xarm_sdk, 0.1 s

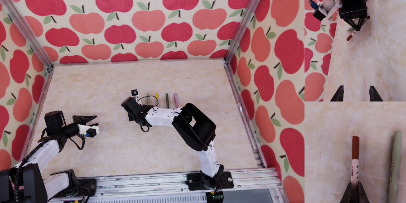R 365 20 44, 65 15 -75, 18 -98 -4, 9. L 277 213 109, 56 -71 -42, -63 -4 -77, 36. Camera -137 -44 913, 53 -2 -84, -5 -100 -1
right.set_servo_cartesian([364.7, 19.8, 44.1, -177.2, -41.4, 8.8])
right.set_gripper_position(83)
left.set_servo_cartesian([277.3, 213.2, 108.6, -118.5, -28.6, -127.4])
left.set_gripper_position(329)

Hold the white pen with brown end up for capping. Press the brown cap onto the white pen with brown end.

right.set_servo_cartesian([378.7, 1.2, 27.4, -180.8, -44.0, -1.0])
right.set_gripper_position(0)
left.set_servo_cartesian([282.0, 220.3, 101.9, -120.4, -27.3, -123.9])
